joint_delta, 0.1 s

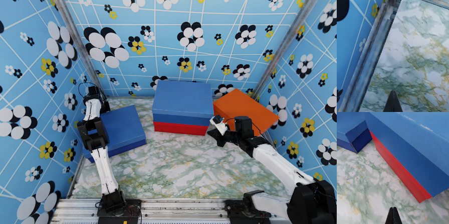R joints 13 71 45 -15 -33 -22, 316 -143 182, 51 67 -55, 78 -63 -5, 0. L joints 20 141 128 -47 0 -1, 556 513 70, 44 17 -88, 36 -93 0, 0. Camera -118 73 885, 63 0 -77, 1 -100 0

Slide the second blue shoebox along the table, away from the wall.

R542544517551495508500 L498452432510501502500
